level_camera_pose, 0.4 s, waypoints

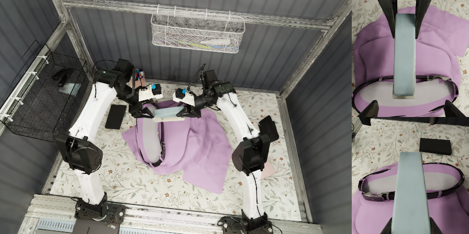R 33 746 500, -80 60 -3, -3 0 100, 33. L -85 701 482, 62 78 4, 7 -1 -100, 70. Camera 971, 2 85 53, 100 -3 0
R508686375420560497497500600033 L479675371562578504507499400070

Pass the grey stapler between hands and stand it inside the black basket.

R507682372416554493492501600022 L479676370562578504507499400070
